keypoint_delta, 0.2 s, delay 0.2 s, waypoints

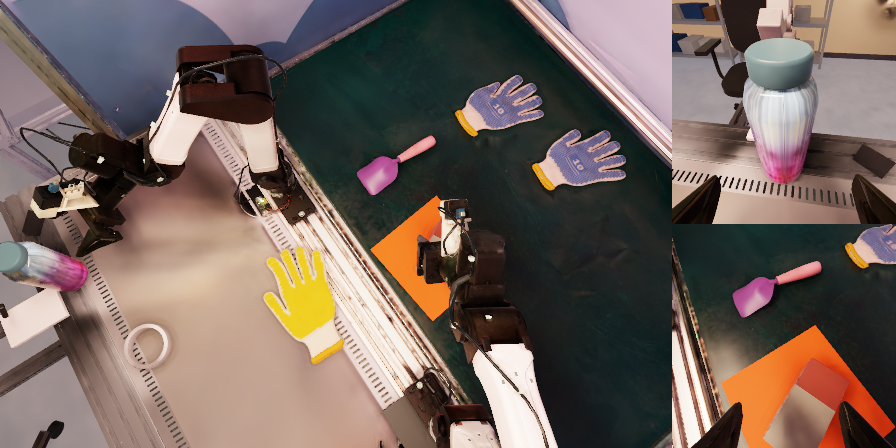R 193 757 203, -9 71 70, 99 0 12, 72. L -503 764 219, -72 31 -63, -66 1 75, 98. Camera 898, 0 96 29, 100 0 0

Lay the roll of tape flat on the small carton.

R445500500480513467475513496 L500499500497502503503502497
